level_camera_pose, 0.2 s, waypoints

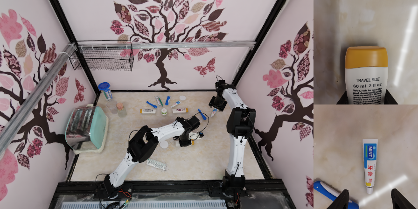R 419 812 631, 11 98 17, 82 0 -57, 54. L 170 857 390, 19 98 6, 13 4 -99, 40. Camera 881, -1 77 64, 100 1 0
R605703408511598517582500443054 L543714348519598506513504401040

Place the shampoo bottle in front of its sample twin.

R605703408511598517582501443053 L543716346520598503511500401025
